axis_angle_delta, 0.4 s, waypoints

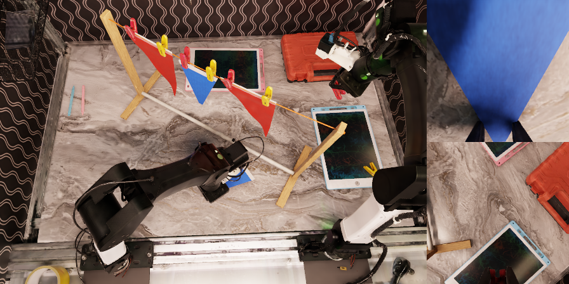R 384 -291 254, 29 24 -93, 75 -66 7, 14. L 176 41 14, -4 6 -100, -85 -53 1, 27. Camera -7 29 866, 37 -1 -93, -4 -100 -1

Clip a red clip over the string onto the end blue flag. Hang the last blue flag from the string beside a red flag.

right position: -1.8 4.1 6.0; rotation: 0.73 -0.68 0.03 13.1; gripper: 0.0
left position: -1.2 0.0 1.8; rotation: -0.79 -0.58 0.17 5.2; gripper: 0.8
